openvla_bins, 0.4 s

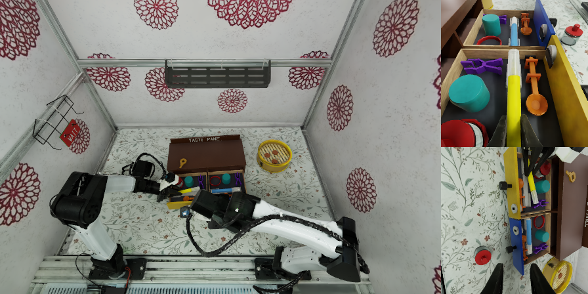R -26 211 709, -25 16 96, 0 -99 17, 27. L -186 202 922, 87 26 42, 8 76 -65, 14. Camera 894, -1 -64 -77

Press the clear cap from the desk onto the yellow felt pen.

128 128 128 128 128 128 78 129 133 134 128 126 129 0
